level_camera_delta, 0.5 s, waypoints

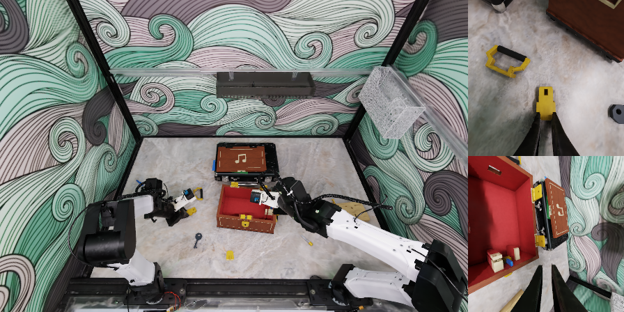R 137 691 427, -27 60 75, 15 -75 65, 15. L -206 855 422, 49 83 28, 52 -2 -85, 17. Camera 871, 0 76 65, 100 0 0

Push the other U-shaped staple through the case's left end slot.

R500500500500500500501 L499482504501500501483
